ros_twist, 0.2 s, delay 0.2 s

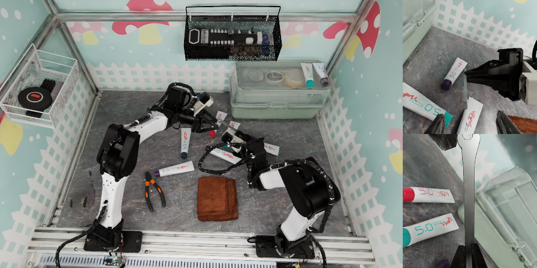R 406 -154 125, 94 24 -24, 34 -57 75, 8. L 423 -49 169, -5 -96 -29, -93 -6 36, 46. Camera -167 -17 970, 56 2 -83, 3 -100 0

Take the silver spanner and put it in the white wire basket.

right_twist: {linear: {x: 0.000, y: 0.000, z: 0.000}, angular: {x: 0.00, y: 0.00, z: 0.00}}
right_gripper: {position: 0.000}
left_twist: {linear: {x: 0.001, y: -0.045, z: -0.011}, angular: {x: 0.00, y: -0.01, z: 0.01}}
left_gripper: {position: 0.030}
